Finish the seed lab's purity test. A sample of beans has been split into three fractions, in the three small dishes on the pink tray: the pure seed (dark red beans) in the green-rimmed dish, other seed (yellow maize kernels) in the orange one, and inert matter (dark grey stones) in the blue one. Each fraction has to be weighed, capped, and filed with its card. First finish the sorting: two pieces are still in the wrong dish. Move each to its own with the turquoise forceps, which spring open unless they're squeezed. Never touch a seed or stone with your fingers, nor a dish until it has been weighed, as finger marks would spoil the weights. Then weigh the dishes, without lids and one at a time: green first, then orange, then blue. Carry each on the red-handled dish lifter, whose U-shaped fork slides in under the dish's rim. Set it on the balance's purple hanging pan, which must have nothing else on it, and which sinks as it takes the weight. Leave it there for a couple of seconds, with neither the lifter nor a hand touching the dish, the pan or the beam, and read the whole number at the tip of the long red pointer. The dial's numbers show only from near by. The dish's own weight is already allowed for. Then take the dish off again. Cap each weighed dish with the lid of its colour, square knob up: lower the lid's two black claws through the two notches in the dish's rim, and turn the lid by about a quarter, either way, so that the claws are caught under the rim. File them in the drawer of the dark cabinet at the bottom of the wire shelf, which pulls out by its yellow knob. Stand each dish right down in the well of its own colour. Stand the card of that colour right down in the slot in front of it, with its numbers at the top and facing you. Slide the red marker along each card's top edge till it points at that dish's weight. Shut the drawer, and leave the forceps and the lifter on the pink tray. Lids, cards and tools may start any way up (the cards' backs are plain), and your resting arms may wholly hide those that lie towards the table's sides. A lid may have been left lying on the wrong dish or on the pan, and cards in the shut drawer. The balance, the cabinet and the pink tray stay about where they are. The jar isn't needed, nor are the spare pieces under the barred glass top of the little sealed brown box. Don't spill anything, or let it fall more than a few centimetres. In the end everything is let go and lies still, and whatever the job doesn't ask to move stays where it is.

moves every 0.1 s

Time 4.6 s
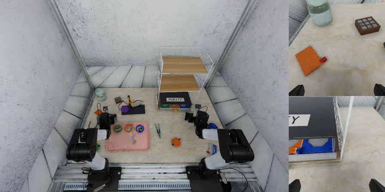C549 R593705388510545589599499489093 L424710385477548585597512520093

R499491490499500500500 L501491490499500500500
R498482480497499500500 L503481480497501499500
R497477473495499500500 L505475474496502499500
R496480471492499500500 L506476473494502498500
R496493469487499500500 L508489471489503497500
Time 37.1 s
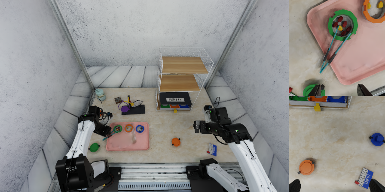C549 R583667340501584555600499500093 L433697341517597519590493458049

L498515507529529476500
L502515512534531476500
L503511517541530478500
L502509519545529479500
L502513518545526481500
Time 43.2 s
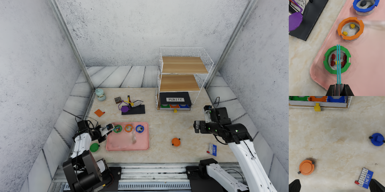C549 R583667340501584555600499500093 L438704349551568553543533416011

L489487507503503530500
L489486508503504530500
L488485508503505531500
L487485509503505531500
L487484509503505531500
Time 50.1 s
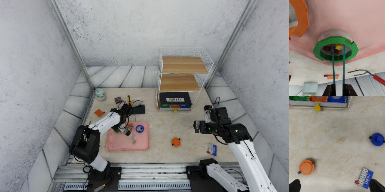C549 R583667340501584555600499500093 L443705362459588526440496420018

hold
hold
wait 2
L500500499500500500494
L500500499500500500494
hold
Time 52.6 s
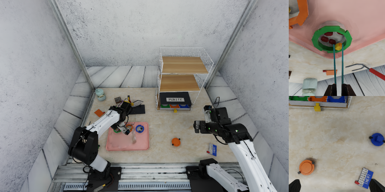C549 R583667340501584555600499500093 L442700361459588525440494420015

L501490504
L501490504
L501492504
L501496502
hold
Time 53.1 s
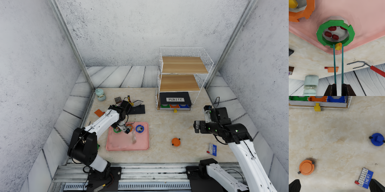C549 R583667340501584555600499500093 L443697362459587527440497420015

hold
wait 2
L509490500501497501500
L518478499501494502500
L531481498502490505500
L536492494501486508500
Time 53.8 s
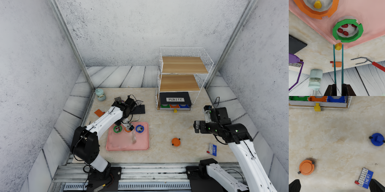C549 R583667340501584555600499500093 L452690363459586529443501418015

L524505490499486509500
L520509489500484510500
L517507491502483510500
L519506494503484509500
L513506494502488508500
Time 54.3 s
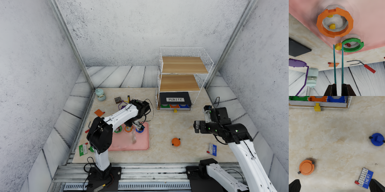C549 R583667340501584555600499500093 L464692362449583524456498410015

L505509493501491507500
L500511495501493507500
L501514496500495506500
L502515497500496506500
L502513498500497505500
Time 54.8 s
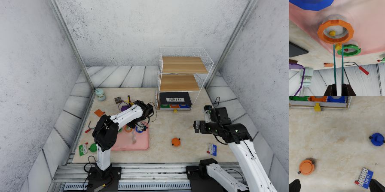C549 R583667340501584555600499500093 L467695360445581521463499407015

L502512499500497505500
L502512499500498505500
L502513499500498505500
L501511499500499505500
L500508500500499504500
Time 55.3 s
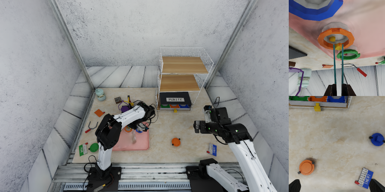C549 R583667340501584555600499500093 L468698360443580520466499406015

L499506500500500504500
L498506500499500504500
L498506500499501504500
L498506500499501504500
L498505500499501504500
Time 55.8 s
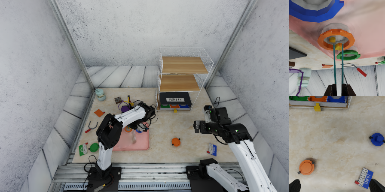C549 R583667340501584555600499500093 L468699360442579520466498406015

L499503500
L499501499
L499500499
hold
hold
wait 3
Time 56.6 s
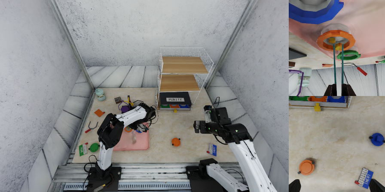C549 R583667340501584555600499500093 L468699360440577520465497406015

hold
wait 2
L499505500500500499500
L498509501
L497511501
L499512502
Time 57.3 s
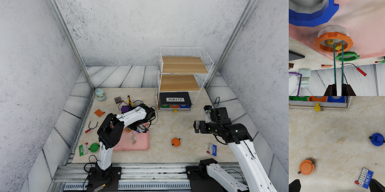C549 R583667340501584555600499500093 L467701359439577520465496406015

L500511503
L501512503
L500513502
L500513502
L500512502
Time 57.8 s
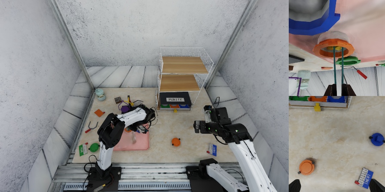C549 R583667340501584555600499500093 L467704359440577520465497406015

L500509502
L500507502
L500505502
L500505502
L500505502
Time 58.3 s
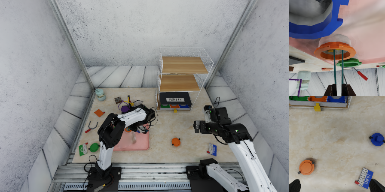C549 R583667340501584555600499500093 L468705360440578520465498406015

L500504501
L500503500
hold
hold
L500501500499499499504
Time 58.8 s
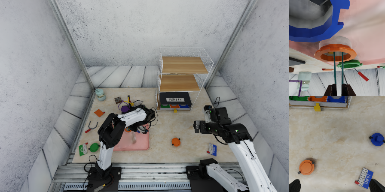C549 R583667340501584555600499500093 L468706360440578521465498407015

hold
hold
hold
hold
hold
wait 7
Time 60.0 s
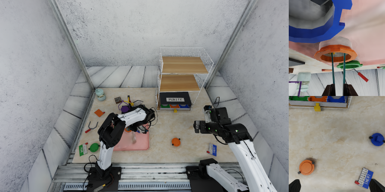C549 R583667340501584555600499500093 L468706360441578520465497406019

hold
hold
L499491501
L499484501
L499475501501501500490
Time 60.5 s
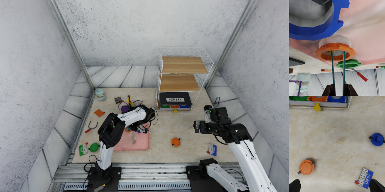C549 R583667340501584555600499500093 L468704360441579518466497406016

L498469501501501501490
L500460491500500489495
L503452482498500476500
L505466472496499462500
L508486467494499455500
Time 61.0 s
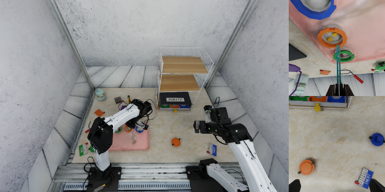C549 R583667340501584555600499500093 L468692355462591515469503405011

L512510466490499453500
L520523473490500452500
L527522481492501450500
L529518485494501449500
L531513489496501449500
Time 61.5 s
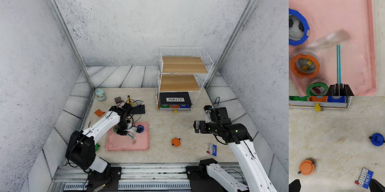C549 R583667340501584555600499500093 L467701341514599496479498402011

L531512490496501449500
L530514490496502449500
L528514490496502449500
L526522494498502452500
L523532497498503456500
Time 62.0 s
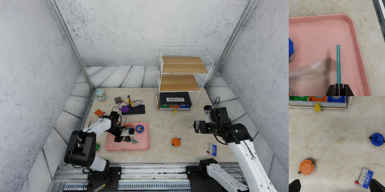C549 R583667340501584555600499500093 L472713334563575483485490402011

L519521502503503468500
L516505507508503479500
L513490511513502486500
L509491508510501491500
L506493505507501494500
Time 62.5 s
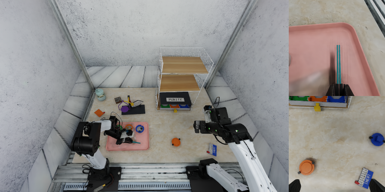C549 R583667340501584555600499500093 L475718335577562482483494402011

L505494502506501495500
L504495501504501496500
L502497500503500498500
hold
hold
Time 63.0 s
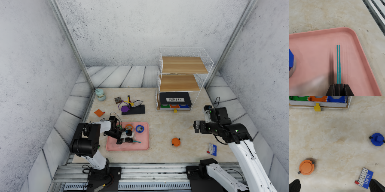C549 R583667340501584555600499500093 L476717335579559485482500402011

hold
L500505500
L500508499
L500511499
L500511499
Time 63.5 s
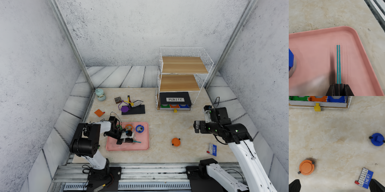C549 R583667340501584555600499500093 L476718335579559486482501402011

L500512499
L500513499
L500512498
L500510499
L500509499
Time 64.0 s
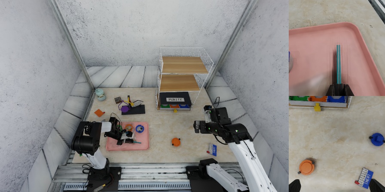C549 R583667340501584555600499500093 L476721336579559486482502402011

L500507499
L500507498497500501500
L500505497497500501540
L500505497497500501540
L500505497497500501522
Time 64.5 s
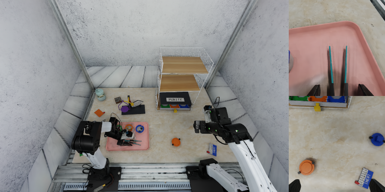C549 R583667340501584555600499500093 L476721336579559487482502402050

L500505497497500501500
L499504497497500501500
L499503498
L499502499
L499503499
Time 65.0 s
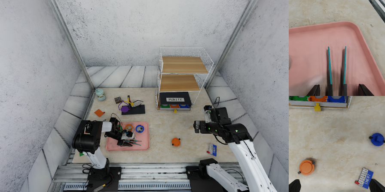C549 R583667340501584555600499500093 L476722335580559485482500402050

L498503499
L498503499
L498503499
L498503499
L498502499
L498502499
L498502499
L498502499
L498502499
L498502499
L499502500
L499502500
L499502500
L499502499
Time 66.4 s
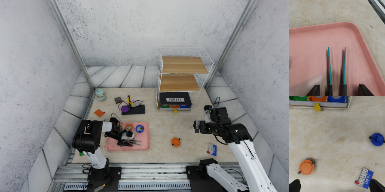C549 R583667340501584555600499500093 L476722335580558485482500402050

L499502500
L499496499
L499491500
L499486500
L499481500
L495465502501498499490
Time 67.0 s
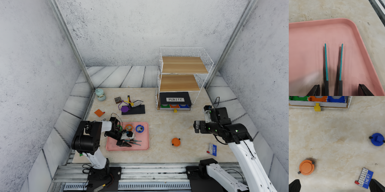C549 R583667340501584555600499500093 L474721334576563482482495402048

L492449505502495498490
L474443512501486501494
L457446513498478505500
L442459511494468509500
L437467508493462511500
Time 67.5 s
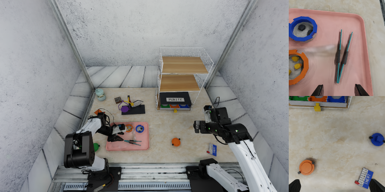C549 R583667340501584555600499500093 L457707339568573500510491401041

L434474509494456512500
L432477513496452512500
L430480517500449510500
L428481520503446508500
L426482524509446506500
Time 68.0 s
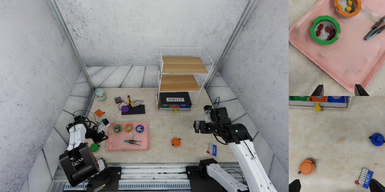C549 R583667340501584555600499500093 L428703340542586528571488431041

L423482528513447506500
L422485530517452504500
L421487531519456503500
L431501529519466502500
L441513528518475502500
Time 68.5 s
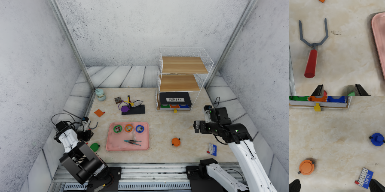C549 R583667340501584555600499500093 L401706344513586550599494485041

L462508524516486503500
L476494522516494505500
L485481522516500507500
L490480519514502506500
L493482516513502505500
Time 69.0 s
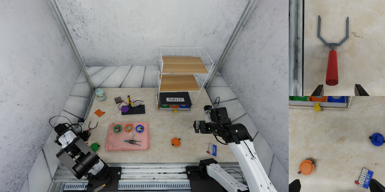C549 R583667340501584555600499500093 L394710346506584554600495496041

L495483515512503504500
L497484513511503503500
L500486511509503502500
L502490508507503501500
L502495505504502500500
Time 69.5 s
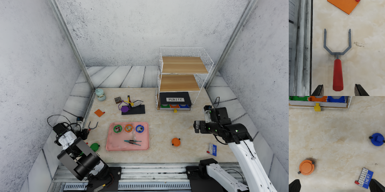C549 R583667340501584555600499500093 L393706349504579561600499494041

L502499502
L502501500
L501502499
L501502498
L500502499
L500501499
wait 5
L499506503
L498509506
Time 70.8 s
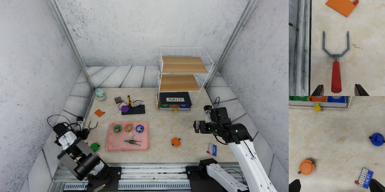C549 R583667340501584555600499500093 L393706350505578562600499493040

L496512508
L496512508500498500500
L496508507
L496507505
L496508503
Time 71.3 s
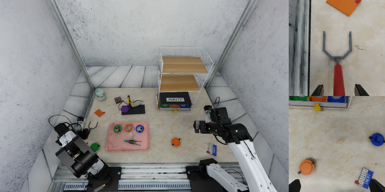C549 R583667340501584555600499500093 L392709351505578562600499493040

L498511502
L498511502
L497509502
L497506503
L497504502
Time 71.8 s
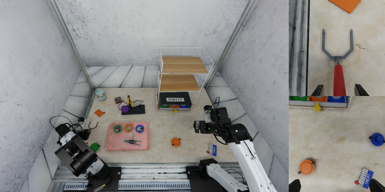C549 R583667340501584555600499500093 L392712351505578563600498493040

L498503502499499501491
L498504502499499500491
L499504501499499500491
L498503501499499500495
L499502501
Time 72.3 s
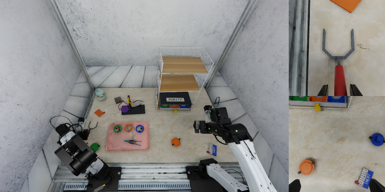C549 R583667340501584555600499500093 L392712352505578562600499494028

L499501501
hold
hold
L500500500500499500491
L500500500500500500491
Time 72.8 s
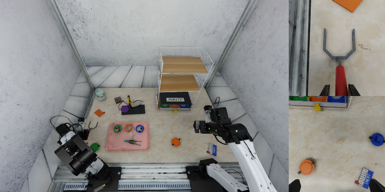C549 R583667340501584555600499500093 L392713352504578562600499495021

L500500500500500500485
L500500500500500500487
L500500500500500500489
L500500500500500500494
L500500500500500500494
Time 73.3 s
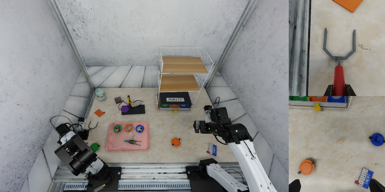C549 R583667340501584555600499500093 L392713352504578562600499495015

L500500500500500500494
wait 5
L500495500
L500490500
L503474498
L506458497
L522448489497501502490
L537447481495501502490
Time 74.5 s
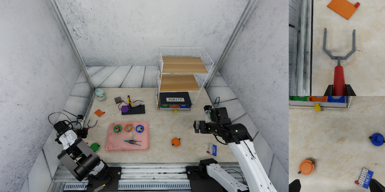C549 R583667340501584555600499500093 L395702351503579561600501494015

L556461468491501500490
L564475460487500498490
L567486457485499497490
L568494454483498496490
L560500456483496497490
